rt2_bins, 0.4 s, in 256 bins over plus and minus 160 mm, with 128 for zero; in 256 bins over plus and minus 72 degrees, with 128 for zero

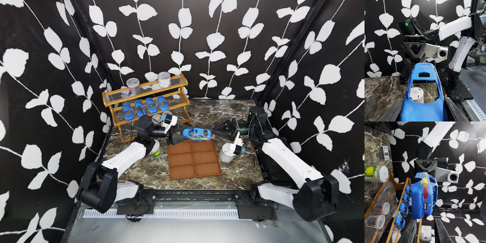R 217 -77 318, -6 100 -6, -4 5 100, 23. L 208 49 311, -10 -99 5, -99 10 -3, 50. Camera -158 75 873, 61 0 -79, 1 -100 1

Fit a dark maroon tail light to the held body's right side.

0 129 128 128 128 128 128 188 128 128 128 128 128 128 236
